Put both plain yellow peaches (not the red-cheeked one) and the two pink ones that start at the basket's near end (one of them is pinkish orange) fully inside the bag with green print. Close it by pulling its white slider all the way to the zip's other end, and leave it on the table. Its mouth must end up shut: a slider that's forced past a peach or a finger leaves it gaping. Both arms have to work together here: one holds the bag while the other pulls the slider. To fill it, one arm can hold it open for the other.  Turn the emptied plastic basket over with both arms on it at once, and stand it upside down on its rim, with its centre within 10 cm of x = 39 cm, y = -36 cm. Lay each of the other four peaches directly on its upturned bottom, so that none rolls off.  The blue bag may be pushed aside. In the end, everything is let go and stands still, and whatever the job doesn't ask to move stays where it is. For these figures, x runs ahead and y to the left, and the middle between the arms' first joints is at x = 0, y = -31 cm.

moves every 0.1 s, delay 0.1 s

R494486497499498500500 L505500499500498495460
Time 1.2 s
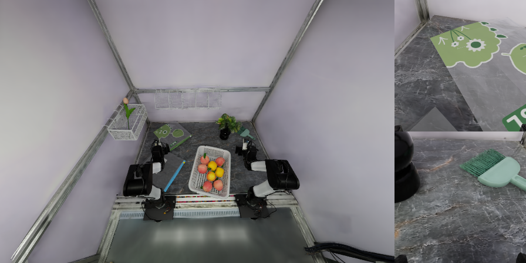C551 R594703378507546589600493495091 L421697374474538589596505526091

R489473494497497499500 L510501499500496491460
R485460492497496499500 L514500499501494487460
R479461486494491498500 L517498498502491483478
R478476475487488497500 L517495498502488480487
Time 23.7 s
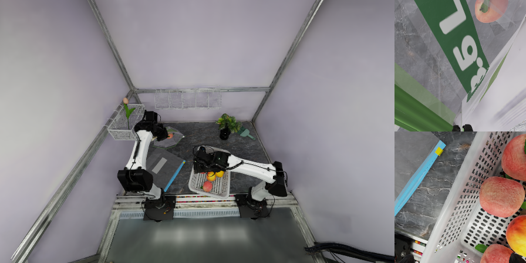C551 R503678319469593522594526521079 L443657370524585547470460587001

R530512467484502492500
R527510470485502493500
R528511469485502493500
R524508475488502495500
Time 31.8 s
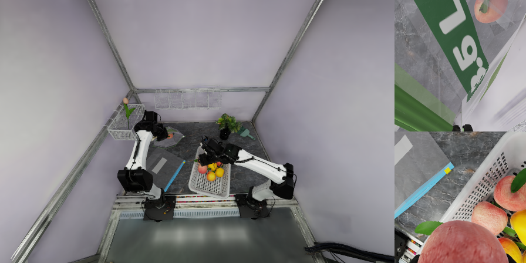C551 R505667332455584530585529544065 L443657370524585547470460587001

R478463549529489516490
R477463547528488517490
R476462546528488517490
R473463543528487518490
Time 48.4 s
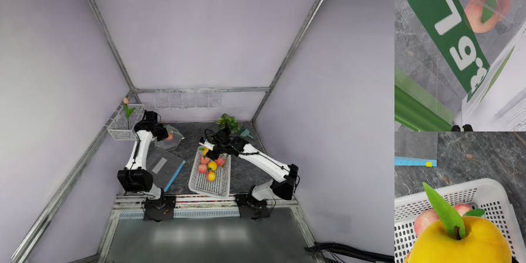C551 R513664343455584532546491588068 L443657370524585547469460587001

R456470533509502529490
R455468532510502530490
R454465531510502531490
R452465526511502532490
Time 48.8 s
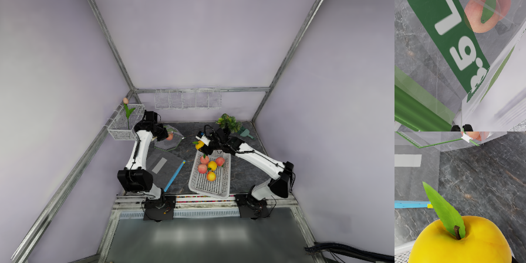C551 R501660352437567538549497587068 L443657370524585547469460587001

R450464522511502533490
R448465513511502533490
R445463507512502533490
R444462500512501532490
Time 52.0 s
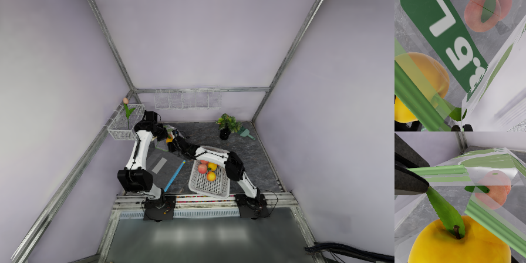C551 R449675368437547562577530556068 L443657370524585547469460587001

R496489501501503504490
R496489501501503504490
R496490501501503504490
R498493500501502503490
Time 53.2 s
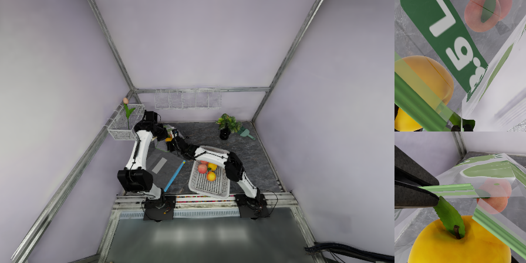C551 R448672368437544564578532554068 L443657370524585547469460587001

hold
R500501500500500499514
R500501500500500499514
R500500500500500500511
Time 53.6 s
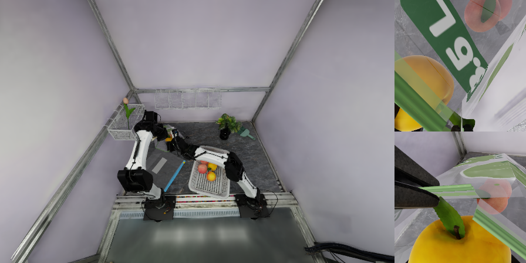C551 R448672368437544564578532554075 L443657370524585547469460587001

hold
hold
hold
hold
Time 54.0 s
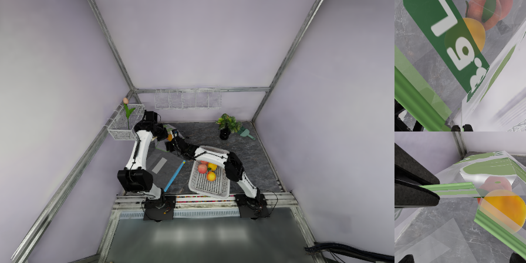C551 R447672368437544564578532554080 L443657370524585547469460586001

hold
R509491493
R517482486
R526474480
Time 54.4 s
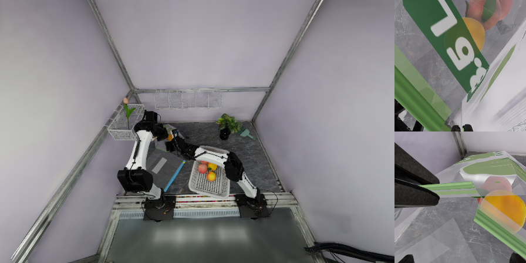C551 R448674368438545564578531554080 L443657370524585547469460587001

R533460475
R538454476502500503500
R542458478502500503500
R545471481
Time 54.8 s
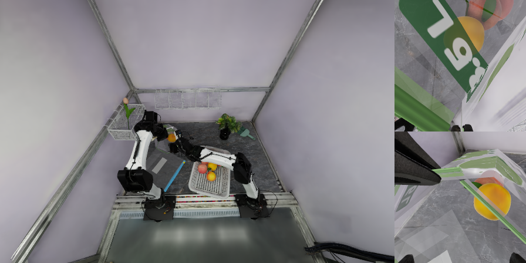C551 R458665361437545564578532554080 L443657370524585547469460587001

R545481483501499500500
R546487485501496498500
R545489485501492497500
R544493487502486494500
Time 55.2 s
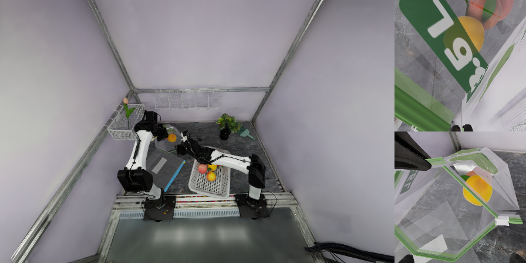C551 R471663355437547562578530556080 L443657370524585547469460587001

R542499487503481491500
R538506484503476488500
R536513481502473485500
R535517478501471484500
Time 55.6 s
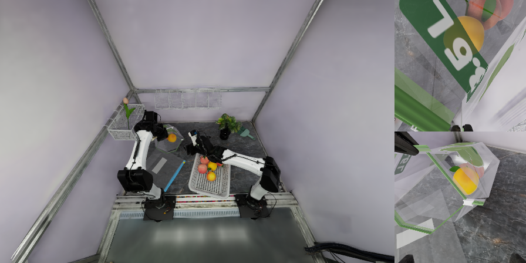C551 R484663355433551554571522567080 L443657370524585547469460587001

R536518476501470483500
R537519473501469483500
R537520472501468483500
R538521471500468483500
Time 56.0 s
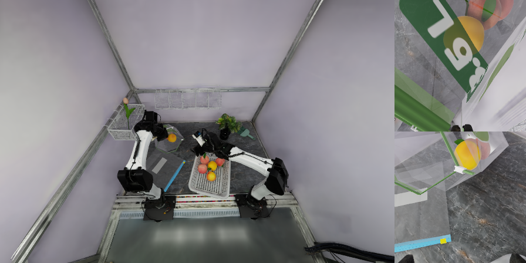C551 R495667353431561539555511582080 L443657370524585547469460587001

R539522470499468483500
R540522469499468484500
R540518468499468485500
R539514468499468486500
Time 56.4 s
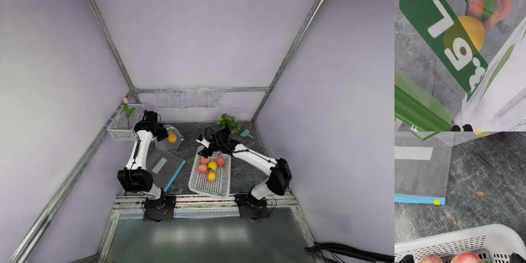C551 R506675350435573521535503594080 L443657370524585547469460587001

R538511469500468486500
R538511470499468487500
R538515470498469486500
R537519470496471486500
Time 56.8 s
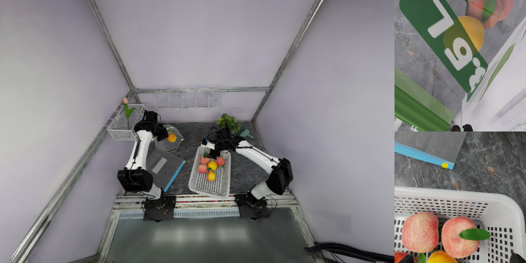C551 R517678347443581509510496599080 L443657370524585547469460587001

R533519470495473487500
R529515472495477490500
R520508476495483494500
R518505479495486495500
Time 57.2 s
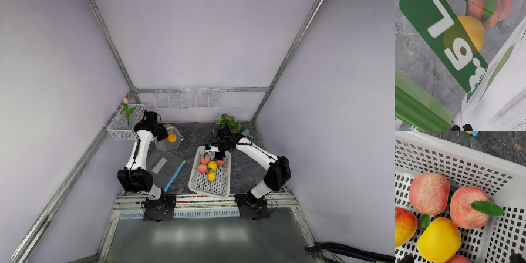C551 R525683343452588498489496599080 L443657370524585547469460587001

R516505482495488495500
R517505483495489495500
R517506484495491495500
R516505484495492495500
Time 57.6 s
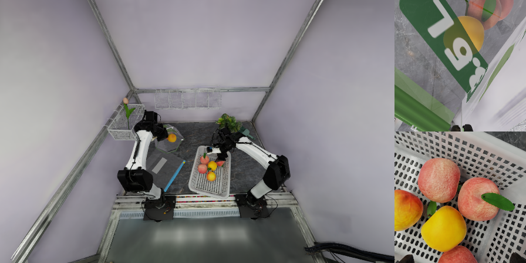C551 R528684342455589495480496598080 L443657370524585547469460587001

R515504484495492495500
R515505484495492495500
R514504485495494496500
R512502486495496497500
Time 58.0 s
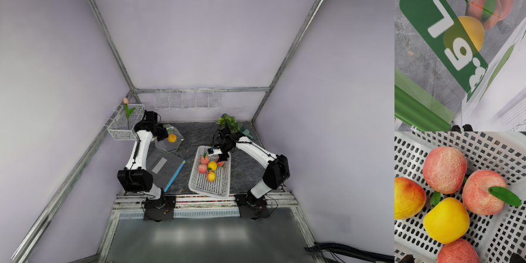C551 R530686341459591493473496596080 L443657370524585547469460587001

R509501486494497497500
R508501486494498498500
R507500486494498498500
R506500486494498499500
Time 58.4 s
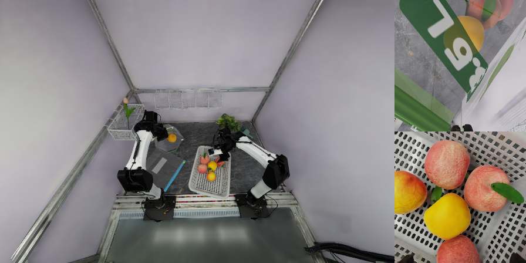C551 R531686341460591492472496596080 L443657370524585547469460587001

R505500488494499499500
R504499490495499500500
R502499493497500500500
R499498496
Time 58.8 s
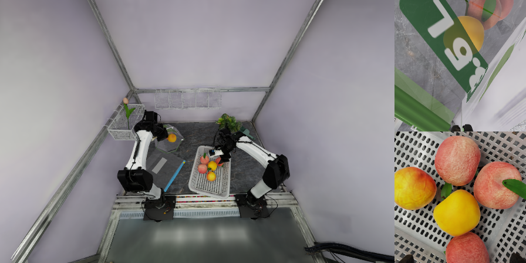C551 R533687338463592488471500596080 L443657370524585547469460587001

R498498498
R498498499
R498499499
R498499500
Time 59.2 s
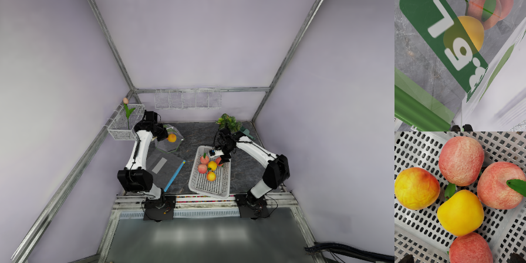C551 R533686338462592487471502596080 L443657370524585547469460587001

hold
hold
R496512499501500501510
R492525499501500501510
R490537498500500500506
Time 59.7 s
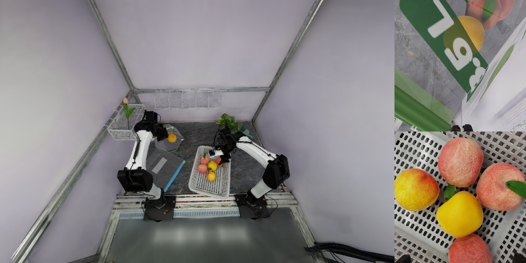C551 R533688338462591487471501596087 L443657370524585547469460587001

R487541499
R489529503
R490529504
R491528504
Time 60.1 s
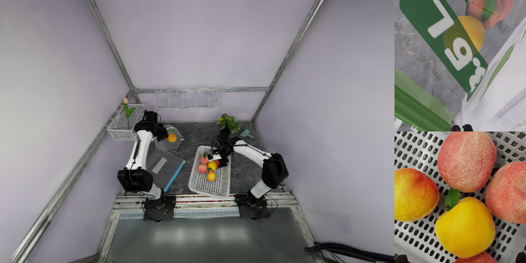C551 R531698336462591487470502595090 L443657370524585547469460587001

R491530501
R493525500
R494521501
R495518502
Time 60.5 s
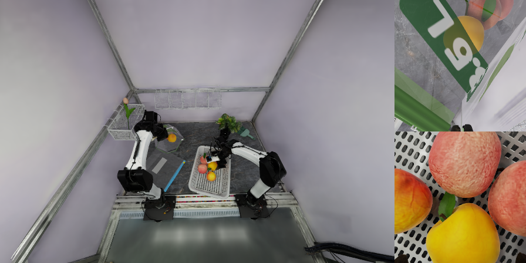C551 R529704336462591487470501595090 L443657370524585547469460587001

R495519500
R496520498
R496519498
R497518498
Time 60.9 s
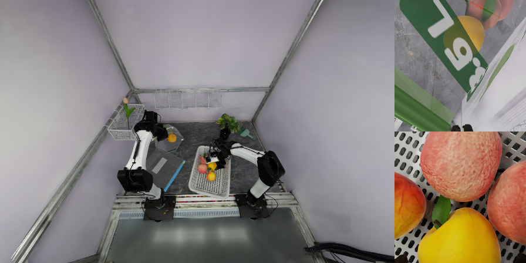C551 R528707336461591487470501596090 L443657370524585547469460587001

R497517499
R498516498
R498514497
R499511497
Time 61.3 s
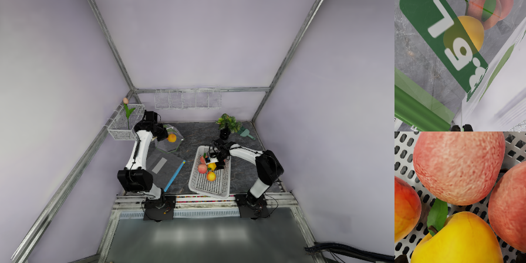C551 R527710336461591488471500596090 L443657370524585547469460587001

R499510497
R500509497
R500509497
R500509496
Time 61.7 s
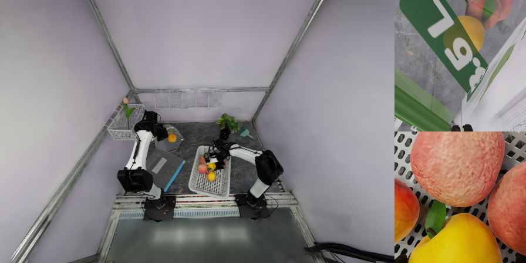C551 R527710336461591488471500596090 L443657370524585547469460587001

R500508497
R501505498
hold
hold
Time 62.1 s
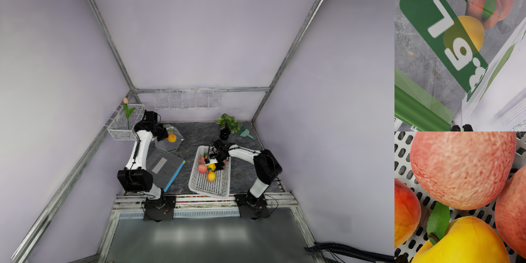C551 R527712335462591487471502596090 L443657370524585547469460587001

hold
hold
R500500500500500500462
R500500500500500500462
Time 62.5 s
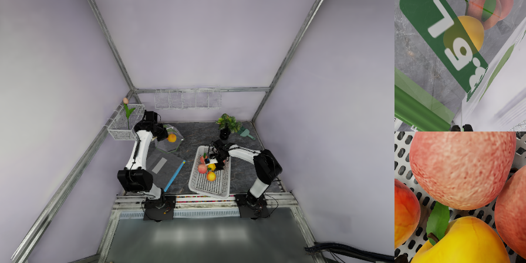C551 R527712335462591487471502596082 L443657370524585547469460587001

R500500500500500500479
R500500500500500500482
R500500500500500500482
R500500500500500500482
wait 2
R505479502
R510457503
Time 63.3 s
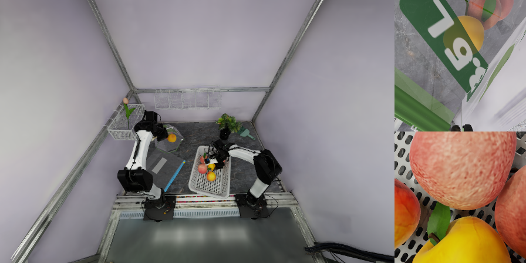C551 R527712335462592486471502596071 L443657370524585547469460587001

R513436505
R515422507503499502490
R518421503
R519426498499499500490
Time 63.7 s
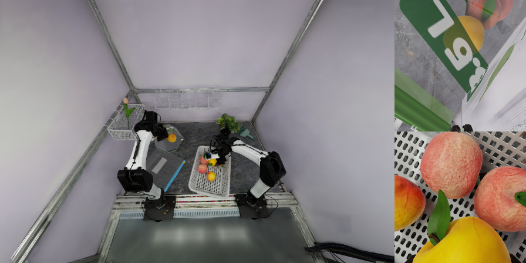C551 R529693340460591490472498596071 L443657370524585547469460587001

R508435498497503504490
R496441500497507509490
R482454503497510514490
R473463507497513518490
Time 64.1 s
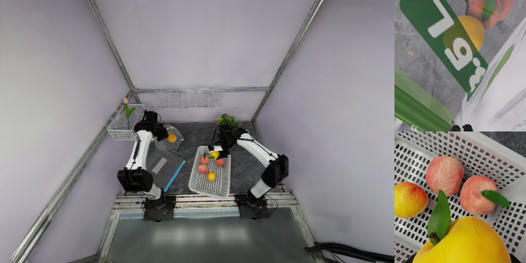C551 R529677342455589492475497597071 L443657370524585547469460587001

R467467511499515520490
R462465516501516522490
R459463518503517523490
R458462518503517524490
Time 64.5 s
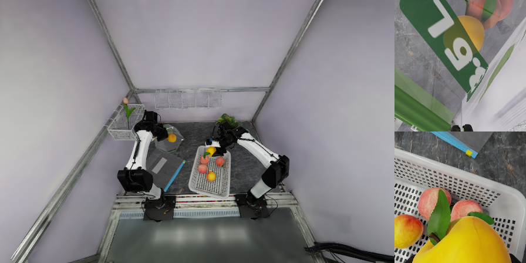C551 R521671345442581496491498600071 L443657370524585547469460587001

R458461520504517525490
R458459523505517525490
R458457524506518525490
R458454525506518526490
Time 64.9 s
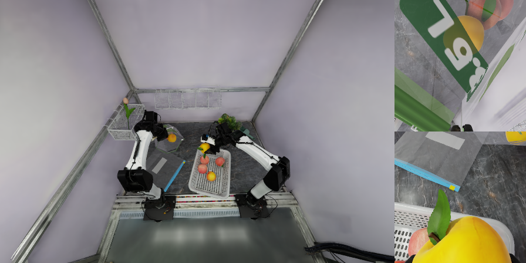C551 R507666350427568507510499600071 L443657370524585547469460587001

R458453524507519526490
R459452525508520526490
R458453522508521527490
R458454520508522527490
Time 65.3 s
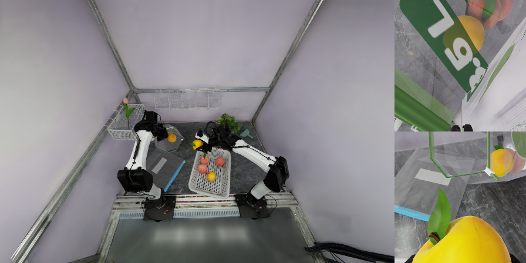C551 R496661353419555517522502597071 L443657370524585547469460587001

R458456517508523527490
R458458515508523528490
R457463516508523526490
R458468517507522524490
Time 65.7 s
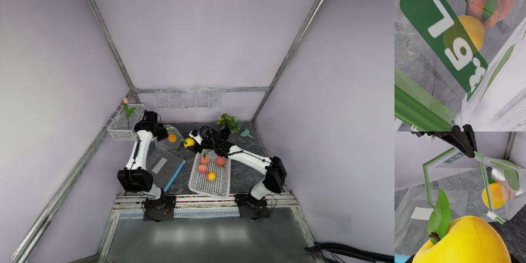C551 R480655352413537533537506593071 L443657370524585547469460587001

R462470520506519520490
R466468522506515517490
R469462523507512514490
R470458521508510513490
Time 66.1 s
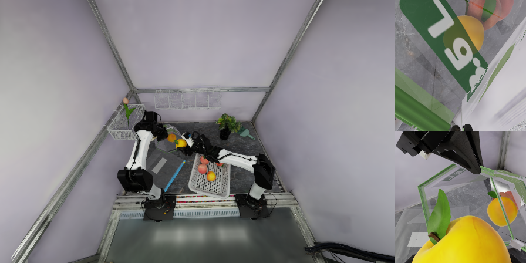C551 R468658353414531541546510588071 L443657370524585547469460587001

R471465518506508511490
R471475517504508509490
R475487519502509507490
R479495521500511505490
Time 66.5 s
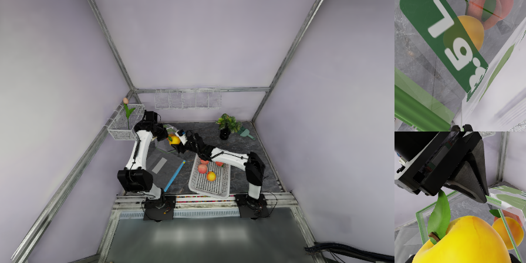C551 R457656357415526545549511587071 L443657370524585547469460587001

R482500521497512505490
R484501521496513504490
R487505521493516504490
R490507520491518503490
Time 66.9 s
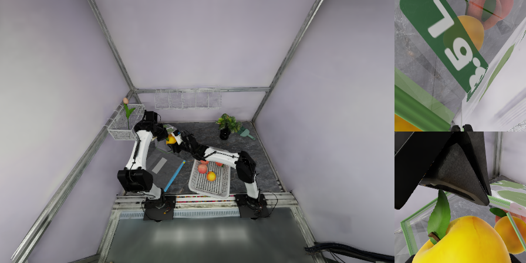C551 R452662360418530549555515582071 L443657370524585547469460587001

R495501517494515504490
R497501516493516503490
R498500516493516503490
R497498516493516504490
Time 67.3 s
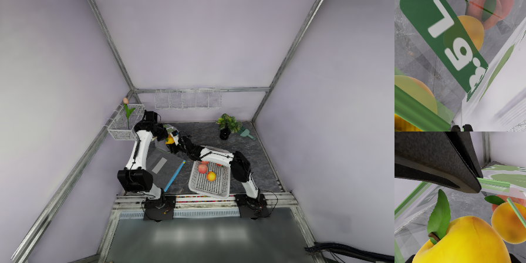C551 R449668364425537555565523572071 L443657370524585547469460587001

R498496513496513503490
R500498512496512503490
R500496512497511503490
R500495512498511503490
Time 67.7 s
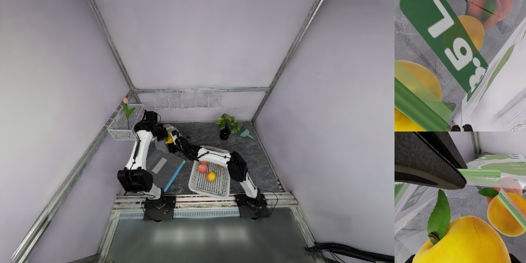C551 R448672365430542558570527566071 L443657370524585547469460587001

R499495511498511503490
R498495510498511502490
R498495510498510502490
R499493509499509503490
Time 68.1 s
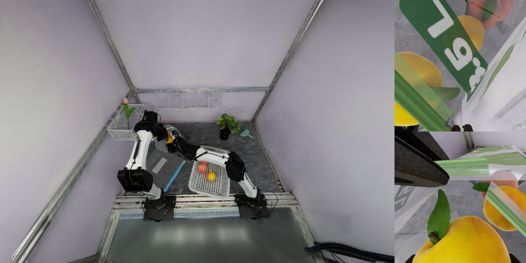C551 R448674366434545560574530560071 L443657370524585547469460587001

R501492509501507503490
R501489508502506503490
R501488508504505503490
R500487509504505503490
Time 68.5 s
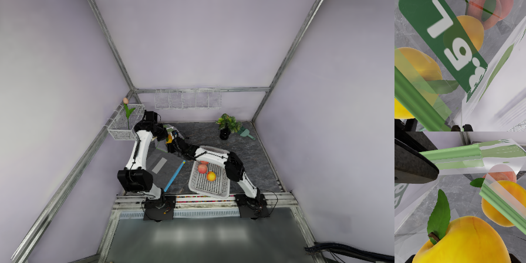C551 R448675366436548560576532556071 L443657370524585547469460587001

R500486509504505503490
R499487508504504503490
R499489505503503503490
R499494503502502502490
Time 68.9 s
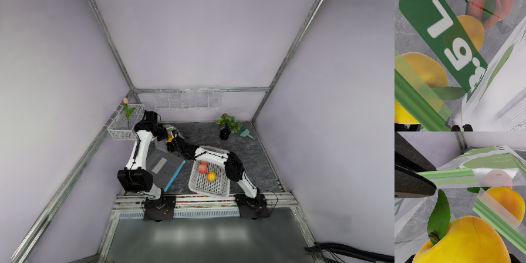C551 R448673368437546563578531554071 L443657370524585547469460587001

R499496501
R498497500
R498497500
hold
